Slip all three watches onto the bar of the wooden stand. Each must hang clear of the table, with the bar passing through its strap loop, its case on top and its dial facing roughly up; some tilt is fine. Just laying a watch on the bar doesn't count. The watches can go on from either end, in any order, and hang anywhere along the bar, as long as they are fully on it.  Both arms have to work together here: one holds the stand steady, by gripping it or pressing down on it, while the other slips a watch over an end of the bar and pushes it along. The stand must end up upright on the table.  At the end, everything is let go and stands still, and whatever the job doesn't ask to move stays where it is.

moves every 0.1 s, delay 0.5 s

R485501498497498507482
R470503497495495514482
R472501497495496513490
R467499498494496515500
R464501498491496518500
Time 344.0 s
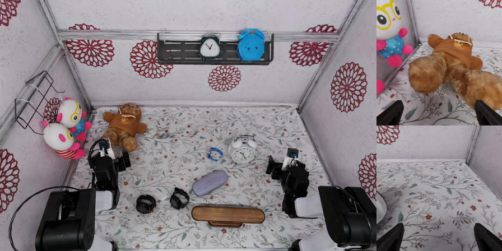C551 R600707375513530595599497488090 L422700376474528593596501526089

R469498500493497515500
R467497500491498516500
R464500498488498516500
R467499498490498514500
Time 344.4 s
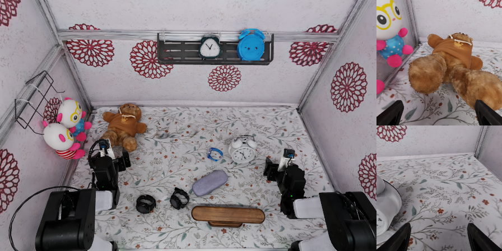C551 R594709373506536593600505491073 L422700376474528593596501526089

R466497497488499513500
R463499495485500513500
R466497496487500512500
R466495494486501511500
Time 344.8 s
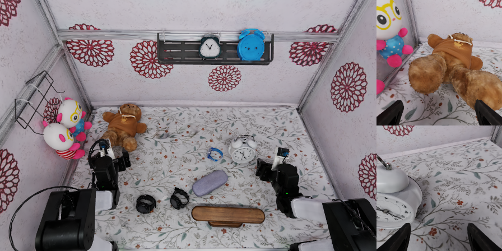C551 R583709372496544590598518495073 L422700376474528593596501526089

R466498490484502510500
R468496491485502509500
R466495491484503508500
R467499488481505507500
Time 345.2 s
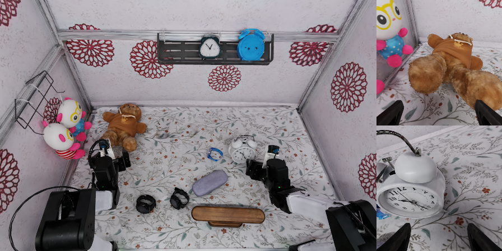C551 R571710371486554583596529496073 L422700376474528593596501526089

R469501488482504505500
R469502486481506504500
R469503483480507503500
R471502484481507502500
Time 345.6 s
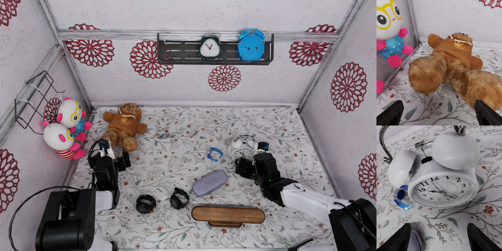C551 R558708368479564573592539493073 L422700376474528593596501526089

R470500483482508501500
R470500482481509500500
R472500483483509499500
R471500482483510497500
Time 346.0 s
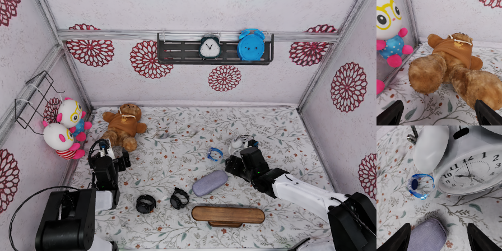C551 R547707366476574563590542486073 L422700376474528593596501526089

R472500480483511496500
R475500481484510496500
R475500479485511495500
R475500478485512494500
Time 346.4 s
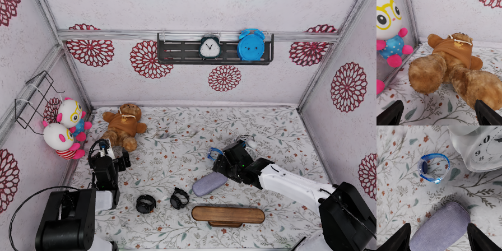C551 R535706361475583550588541476073 L422700376474528593596501526089

R476500479487511494500
R476500477488512493500
R477500475489513492500
R480499478490512492500
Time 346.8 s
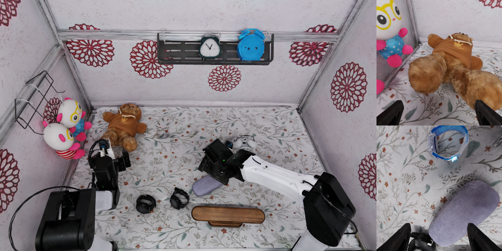C551 R522705356479590538586536463073 L422700376474528593596501526089

R479500476492512491500
R481501474492513490500
R484501476493512490500
R484503472494513489500
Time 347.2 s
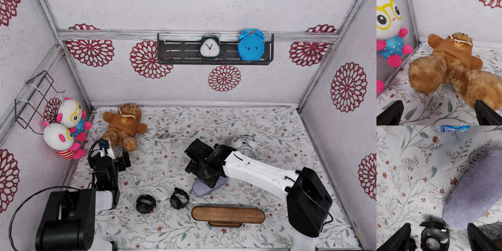C551 R509704351484594529583529452073 L422700376474528593596501526089

R489504472495513488500
R490504473496513488500
R500504479497510489500
R506505482498510489500
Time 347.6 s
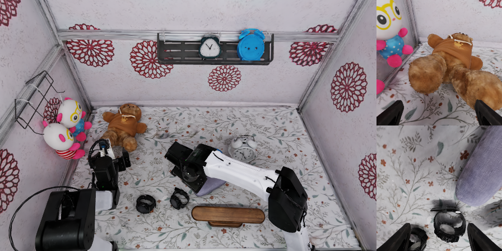C551 R497704345488596523579524444073 L422700376474528593596501526089

R509505484498509489500
R506504486499508490500
R505506486500506490500
R507505486500505490500
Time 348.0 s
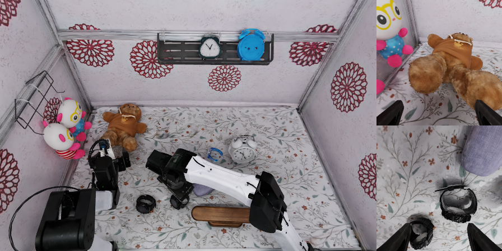C551 R489704338493598520575518437073 L422700376474528593596501526089

R508504489500505491500
R508503491500505492500
R508503491500504492500
R507504491500504491500
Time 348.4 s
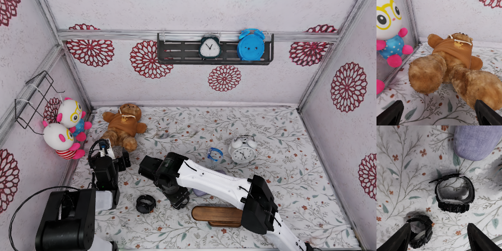C551 R487705334498598518571514431073 L422700376474528593596501526089

R508504492501503492500
R510503494501502492500
R513502496501501492500
R513502498501501492500
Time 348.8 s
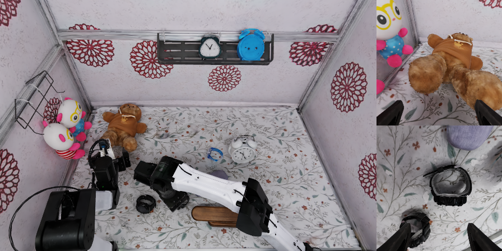C551 R485706330501599517569512428073 L422700376474528593596501526089

R513502498501501492500
R512502499501501492500
R510502498501500494500
R507501498500500496500
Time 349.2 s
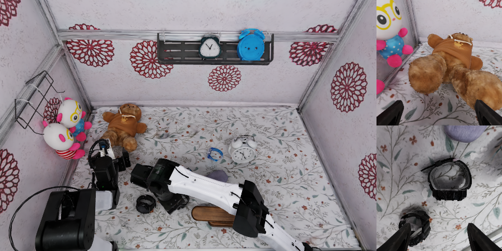C551 R484707329502599516567511427073 L422700376474528593596501526089

R505500499
R503500499
hold
hold
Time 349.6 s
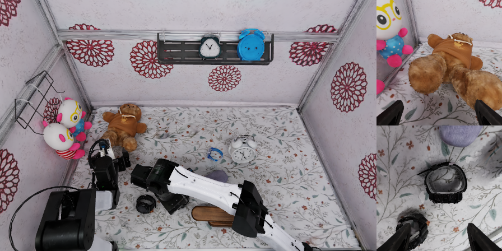C551 R486707329505598517567509426073 L422700376474528593596501526089

hold
hold
R501512503500499498500
R503521505500497495500
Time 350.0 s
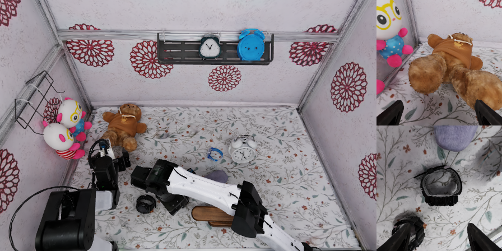C551 R487707328509598517567507426073 L422700376474528593596501526089

R504528506500497494500
R503525506500497495500
R502521505501497496500
R500516505501496497500
R500515505501496497500
R501516505500497497500
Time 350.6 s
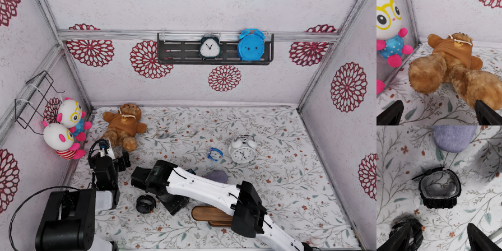C551 R488709328511598517568505426073 L422700376474528593596501526089

R501516505500497497500
R501514504500497498500
R501514504500497498500
R501514504500497497500
